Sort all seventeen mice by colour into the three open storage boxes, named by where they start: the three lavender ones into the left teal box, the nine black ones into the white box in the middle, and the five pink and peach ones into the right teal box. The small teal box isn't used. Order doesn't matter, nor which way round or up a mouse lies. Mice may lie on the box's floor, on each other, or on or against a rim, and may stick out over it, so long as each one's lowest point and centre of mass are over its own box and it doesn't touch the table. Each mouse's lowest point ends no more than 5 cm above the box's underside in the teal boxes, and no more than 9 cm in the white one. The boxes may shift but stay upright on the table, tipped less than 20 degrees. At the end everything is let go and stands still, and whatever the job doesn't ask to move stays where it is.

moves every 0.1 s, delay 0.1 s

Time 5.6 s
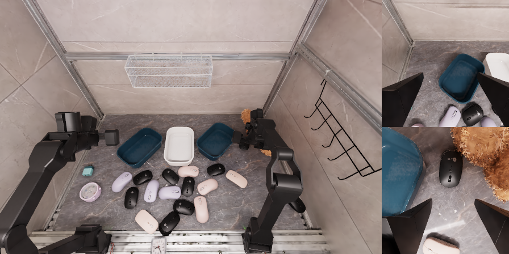C550 R577679370508596527596500472068 L409632353500565576600499500087

hold
R501503505506504500460
R502507511512509500460
R502509513515511501460
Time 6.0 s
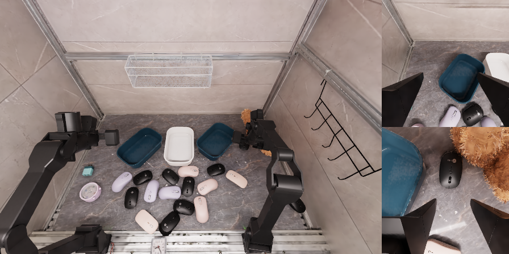C550 R577681372509594534594502467032 L409632353500565576600499500087

R502508512514510501476
R502505507508506501500
R501506506507506501500
R501505508509507500500
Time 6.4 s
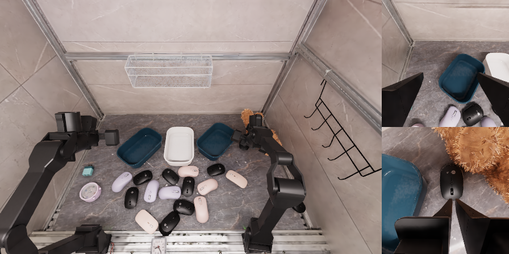C550 R578683375512589545591508459006 L409632353500565576600499500087

R501506507509507500500
R502505507509507500500
R502505507508506501500
R502505506507506500500
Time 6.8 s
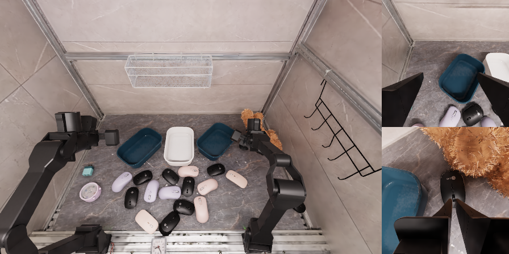C550 R578685378517582554587514452006 L409632353500565576600499500087

R502505504506505500500
R501504504506505500500
R501504505506504500500
R501504504505504501500
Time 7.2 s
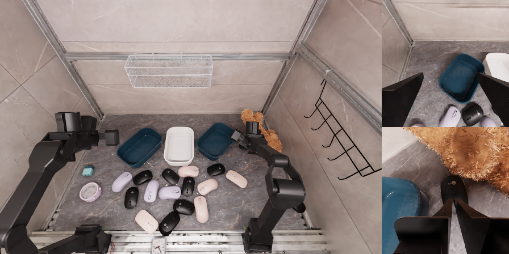C550 R579686381521577560583519447006 L409632353500565576600499500087

R501504503504503501500
R501503504504503500500
R502503504504504500500
R501504503504503500500
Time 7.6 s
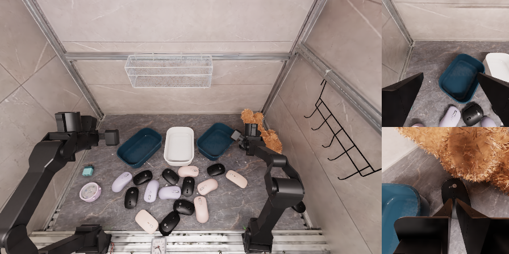C550 R579687383524573564580522445006 L409632353500565576600499500087

R500504503504503500500
R501504503504503500500
R501503503504504500500
R501503503504504500500
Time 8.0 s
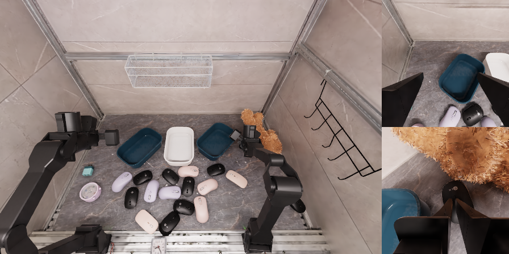C550 R579688384527569567578526443006 L409632353500565576600499500087

R501504503504503500500
R501503503504502500500
R500502501
hold
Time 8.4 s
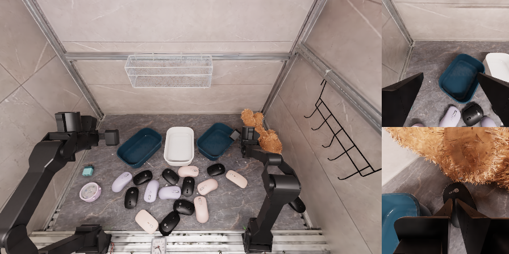C550 R580689386529565570575529441006 L409632353500565576600499500087

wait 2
R500502499
hold
R500506499
R500510500
R500511500
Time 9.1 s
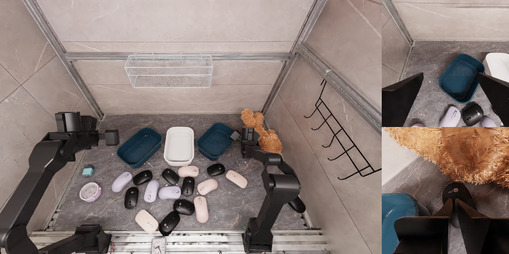C550 R580690385529565570575529441006 L409632353500565576600499500087

R500509500
R500507500
R500506500
R499505498
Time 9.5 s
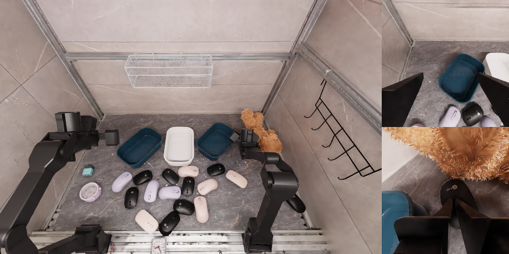C550 R580693386530564571575530441006 L409632353500565576600499500087

R499504496
R499504493
R498505491
R498505489
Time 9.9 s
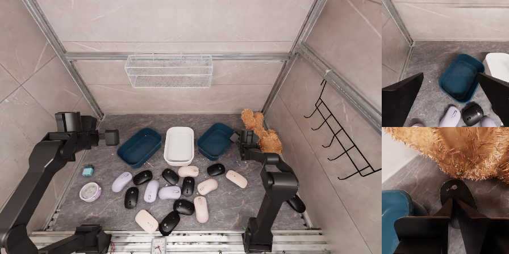C550 R580693385530564571575530442006 L409632353500565576600499500087

R497504488
R498504487
R497504487
R497504488
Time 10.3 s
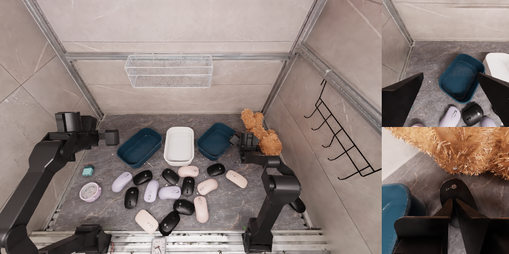C550 R579693381530564571575530442006 L409632353500565576600499500087

R497504488
R497504488
R497505487
R497504487
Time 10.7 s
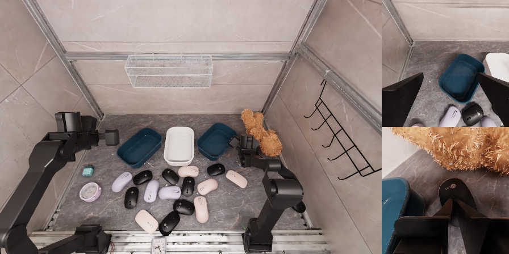C550 R578693377530564571575530442006 L409632353500565576600499500087

R497504487
R498504487
R497504487
R497504487
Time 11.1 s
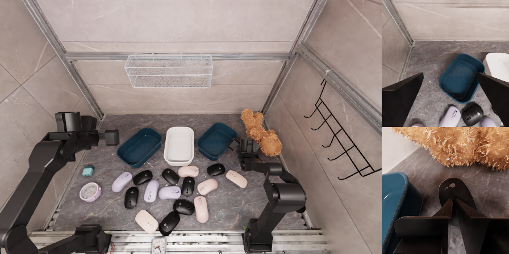C550 R577693372530564571575530442006 L409632353500565576600499500087

R497504487
R498504492
R498503492
R498503491
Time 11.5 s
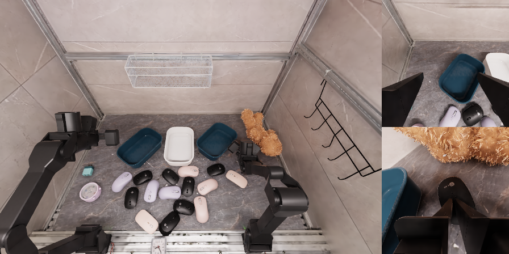C550 R576693369530564571575530442006 L409632353500565576600499500087

R498504491
R499502493498500500500
R499502492
R498503492
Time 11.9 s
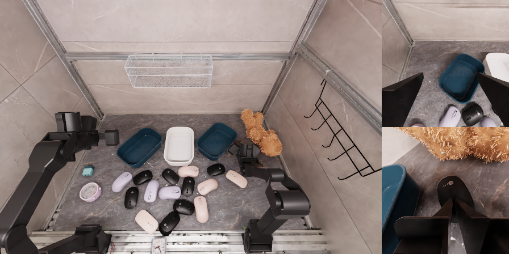C550 R576694366530565570575529441006 L409632353500565576600499500087

R498502494
R499502495
R499502495
R499501495
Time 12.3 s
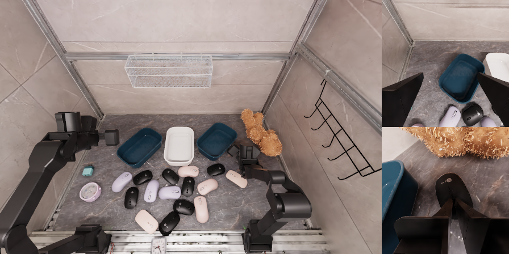C550 R575694364530565570575529441006 L409632353500565576600499500087

R498501495
R499500496
R500495498
R500490499
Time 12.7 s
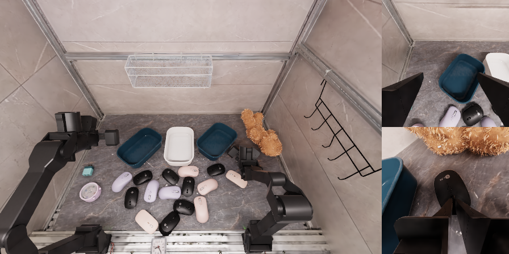C550 R575694362529566569576528441006 L409632353500565576600499500087

R500491501
R500497500
hold
hold
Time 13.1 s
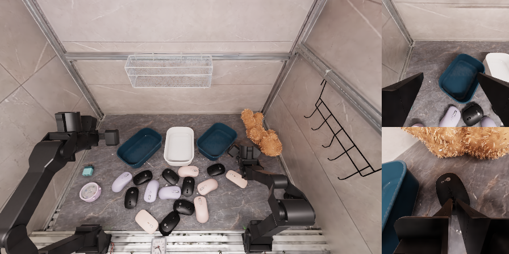C550 R575692362529566569576528441006 L409632353500565576600499500087

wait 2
R500495501495496500540
R502489503490493499540
R501489503492494498540
R501496503492493498527
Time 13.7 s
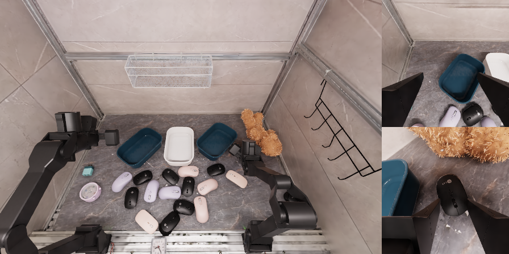C550 R575690363526571565579523443048 L409632353500565576600499500087

R502499504490493499513
R502499505490493499500
R502500504491494499500
R502500504492494499500
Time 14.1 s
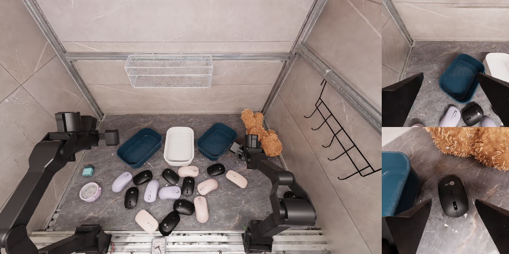C550 R576689364522578559584516448069 L409632353500565576600499500087

R501499504493494499500
R501500503494495499500
R501501503493496499500
R501501504493495499500
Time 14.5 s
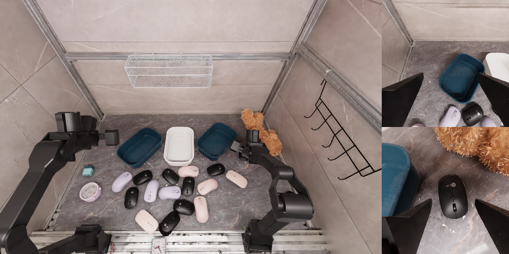C550 R576689366519583552588510453069 L409632353500565576600499500087

R501501504493495499500
R502502503493495500500
R501501504493495500500
R502501504493494499500
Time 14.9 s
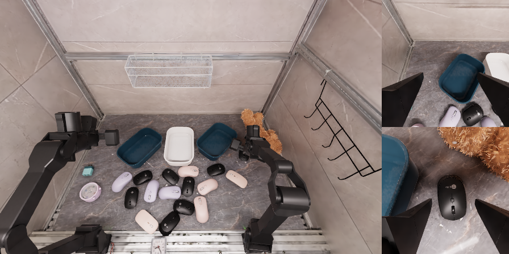C550 R577689367517588545591505458069 L409632353500565576600499500087

R502502503492494499500
R501501504493495499500
R501501502496497500500
hold
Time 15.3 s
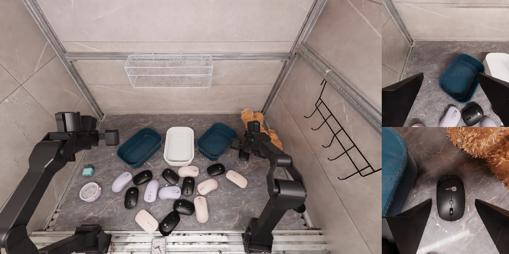C550 R578690368515592537593500464069 L409632353500565576600499500087

hold
hold
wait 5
R499509501
R499527501499499499500
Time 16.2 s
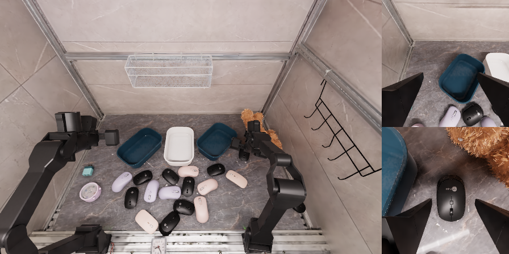C550 R578690368514592537594500465069 L409632353500565576600499500087

R500533500
R500519499
R500505499
hold
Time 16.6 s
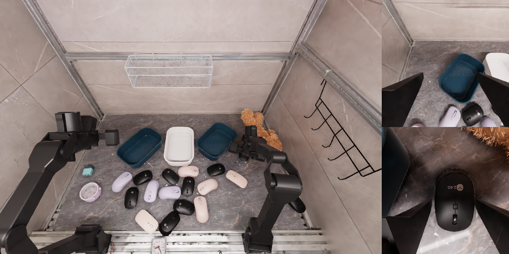C550 R577699368514592536594499466069 L409632353500565576600499500087

hold
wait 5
R501500500500500500477
R500500500500500500477
R500499501500500500489
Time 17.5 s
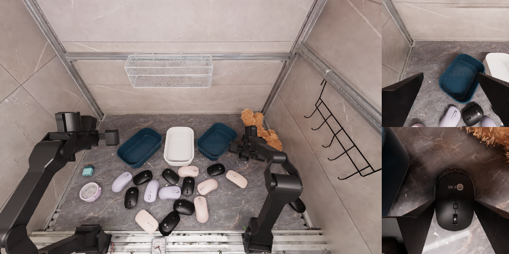C550 R577699368514592536594499466057 L409632353500565576600499500087

R500499501500500500491
R500493500500500500491
R500488500500500500491
R500485500
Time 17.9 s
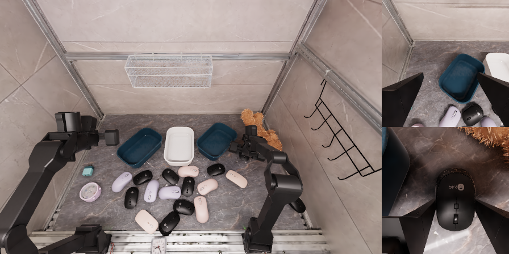C550 R577697368514592536594499466055 L409632353500565576600499500087

R500484500
R500484500
R500484500
R500485500
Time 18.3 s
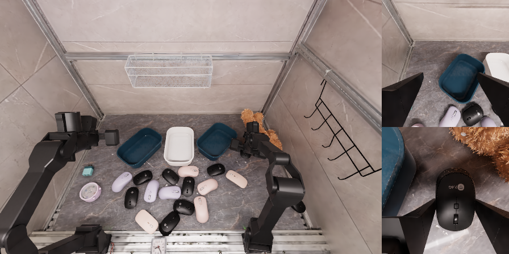C550 R577691368514592536594499466055 L409632353500565576600499500087

R500484500
R499485500
R500485500
R499485499
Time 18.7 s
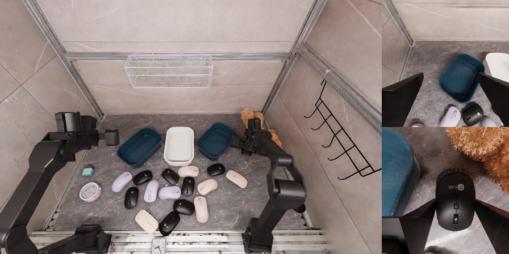C550 R577686368514592536594499466055 L409632353500565576600499500087

R499485500
R499491500
R500496500
hold
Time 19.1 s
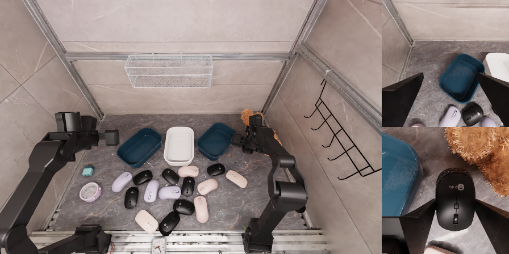C550 R577681368514592536594499466055 L409632353500565576600499500087

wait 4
R496500502500498500490
R484499509499491500490
R469497517499481499490
R453498522498472499490
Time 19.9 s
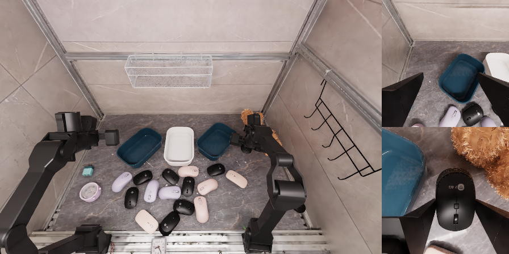C550 R573681371512592537596498473055 L409632353500565576600499500087

R438497525499465499490
R426497524499459498490
R417498520500455498490
R411499514501454498490
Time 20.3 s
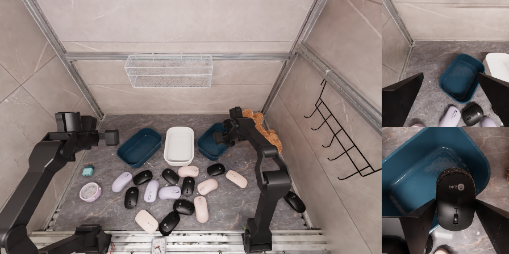C550 R548680380494593536597497523055 L409632353500565576600499500087

R408500506502453499490
R409500499502454499490
R415501492503458500490
R424501487504462500490
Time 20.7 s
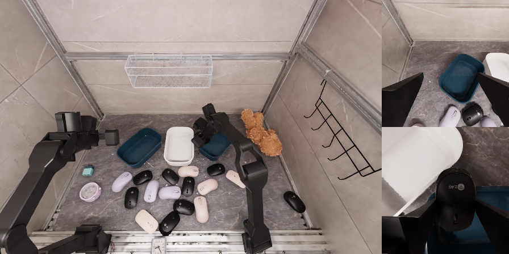C550 R512680381474592527564495577055 L409632353500565576600499500087

R436501485503468501490
R453501487503476501490
R473501491502486501490
R490501496500495500490
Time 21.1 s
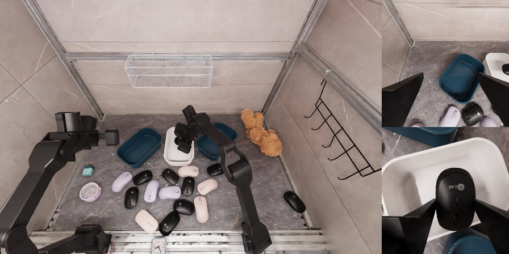C550 R489681376463591518528493596055 L409632353500565576600499500087

hold
hold
hold
hold
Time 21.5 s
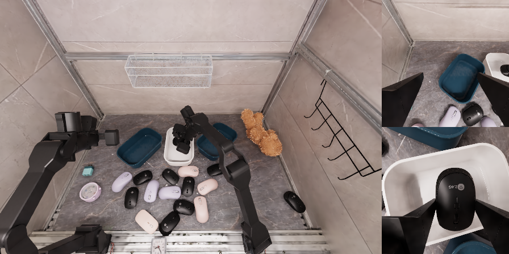C550 R488681375462591517526493596055 L409632353500565576600499500087

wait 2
R499517501498500498490
R498548500493499495490
R500559499491500495490
R501535499495500497490
R501507500
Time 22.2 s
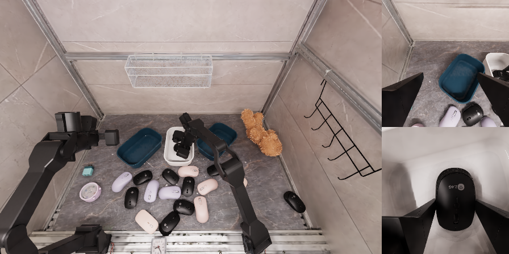C550 R488697375467594509525500597055 L409632353500565576600499500087

R499498501
hold
hold
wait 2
R500500500500500500515
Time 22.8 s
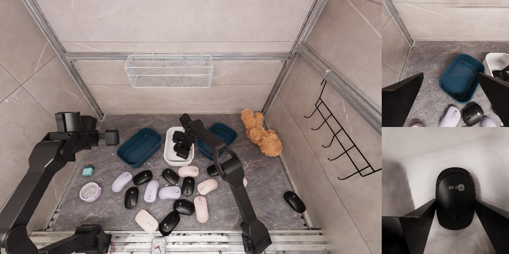C550 R488697375467594509525499597055 L409632353500565576600499500087

R500500500500500500515
R500494500501500501511
R500487500503500502500
R500484500504500503500
